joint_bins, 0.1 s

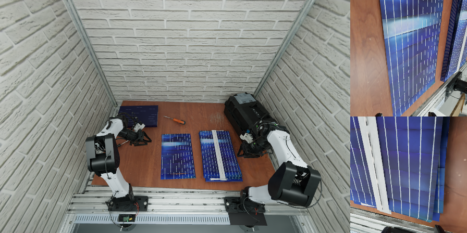R joints -15 81 66 -81 -17 -16, 214 -312 140, -2 32 -95, -2 -95 -31, 40. L joints 10 103 73 -70 47 13, 305 232 121, 0 -74 -67, 2 -67 74, 41. Camera -122 63 878, 64 0 -77, 1 -100 0

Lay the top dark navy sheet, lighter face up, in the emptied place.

128 128 128 128 128 128 109 128 128 128 128 128 128 113
